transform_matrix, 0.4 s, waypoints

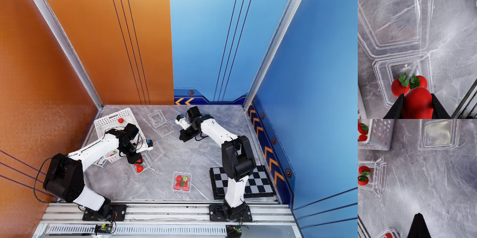R 365 -69 129, 12 54 -83, 62 -70 -36, 0. L 244 164 94, -3 -26 -97, -87 -46 15, 35. Camera -132 -66 892, 65 1 -76, 1 -100 -1
right matrix: 0.772 0.623 0.122 0.365 0.475 -0.695 0.539 -0.069 0.421 -0.358 -0.833 0.129; gripper: 0.000
left matrix: 0.484 -0.875 -0.026 0.244 -0.848 -0.462 -0.259 0.164 0.215 0.148 -0.965 0.094; gripper: 0.035

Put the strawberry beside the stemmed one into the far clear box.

right matrix: 0.772 0.624 0.122 0.365 0.476 -0.695 0.539 -0.069 0.421 -0.358 -0.833 0.130; gripper: 0.001
left matrix: 0.477 -0.879 -0.014 0.243 -0.847 -0.456 -0.274 0.159 0.235 0.142 -0.962 0.087; gripper: 0.032
